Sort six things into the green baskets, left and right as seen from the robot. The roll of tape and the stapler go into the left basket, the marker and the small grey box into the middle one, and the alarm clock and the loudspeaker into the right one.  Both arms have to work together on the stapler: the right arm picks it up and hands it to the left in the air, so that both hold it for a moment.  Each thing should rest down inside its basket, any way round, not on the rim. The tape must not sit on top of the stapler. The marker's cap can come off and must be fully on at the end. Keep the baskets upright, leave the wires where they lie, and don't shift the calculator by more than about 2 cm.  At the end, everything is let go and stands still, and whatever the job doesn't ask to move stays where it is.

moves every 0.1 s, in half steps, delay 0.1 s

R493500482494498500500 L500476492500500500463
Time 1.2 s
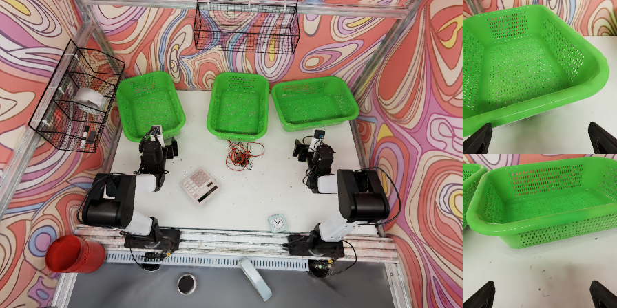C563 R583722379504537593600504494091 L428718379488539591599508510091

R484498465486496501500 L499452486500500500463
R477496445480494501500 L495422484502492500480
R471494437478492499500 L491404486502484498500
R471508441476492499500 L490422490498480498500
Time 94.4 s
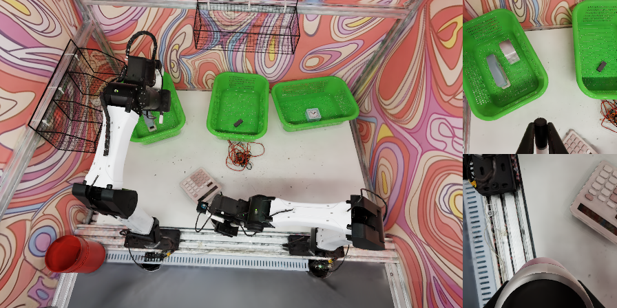C563 R492713295454588512525499597059 L444661382504579561600502491011

R539460572501514516490 L529538531498486496490
R539460570501514514490 L529538529498486496490
R541462572501514514490 L529538531498486496490
R541464570503514514490 L529538529500488498490
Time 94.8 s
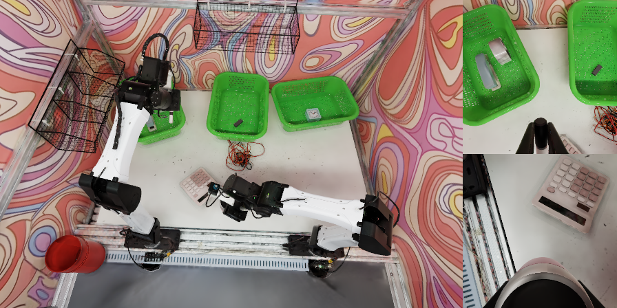C563 R499710308454587517535500594059 L450666385504580559600500494011

R539462570503512516490 L529538529500488498490
R539462570505512516490 L529538529500488498490
R539462570505512516490 L527540531500488498490
R537462570505512516490 L527540529500488498490
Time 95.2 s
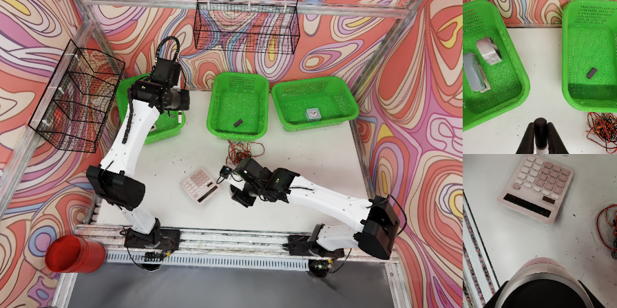C563 R508709320456587521544501590059 L456671389505581559600497496011

R535458572507512518490 L527540529500488498490
R534454577509512520490 L529542529498488498490
R530450577509512520490 L529542529498488498490
R528448581511512520490 L529542529498488498490
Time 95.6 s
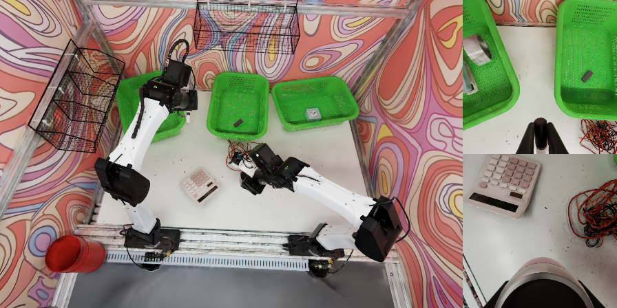C563 R517709331458588524553502585059 L462676392506582557600495498011

R526450583511512518490 L529534529500488496490
R528458583511512516490 L529528531504488496490
R530462583509512514490 L530524533504488496490
R532462583509512514490 L530524533504488496490
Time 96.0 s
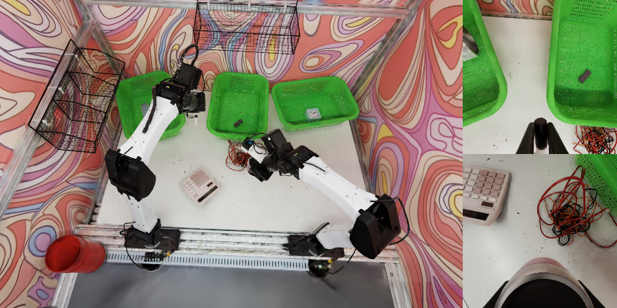C563 R524706343459586529561502579059 L468683395506584554600492500011

R530460585511512516490 L530526533504488498490
R532460585511512516490 L529528531502488498490
R534460585513512513490 L529530531502488498490
R534458587513512513490 L527528531502488496490
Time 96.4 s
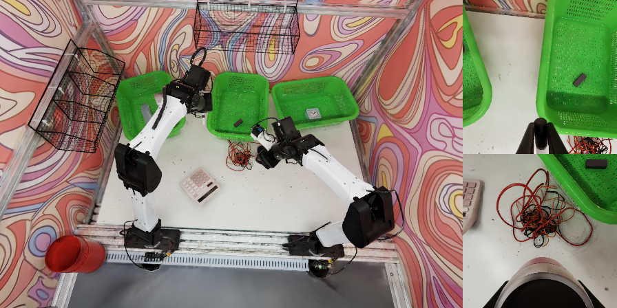C563 R532706355461586533569503573059 L474688398507584553599490502011

R534460587513512511490 L527530531502488496490
R536460586513512511490 L527532531502490498490
R536462584513512511490 L529532531502490498490
R540464584513512511490 L529534529502490498490
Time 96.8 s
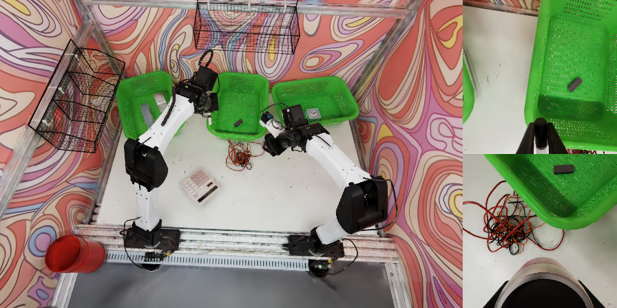C563 R539705367464586537575503566059 L479693402508585552599488505011

R540464586512512509490 L529536529500490496490
R540464586512512509490 L527536529500490496490
R542464586512514509490 L527536529500490496490
R544464584512514509490 L529538527500492496490
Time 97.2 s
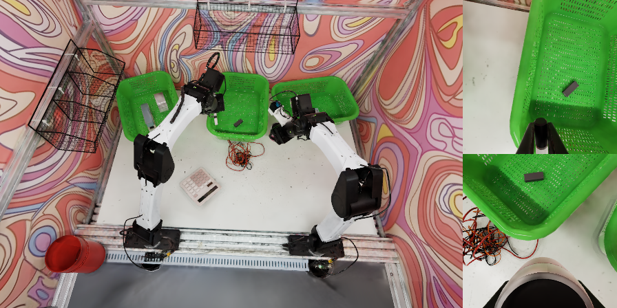C563 R547704379467586540580503560059 L484699405509585551599486507011

R544464584510514508490 L531540525500492496490
R546468586510514508490 L531542523498494496490
R546470586510514508490 L531544523498494496490
R548474582510514506490 L529544523498494496490
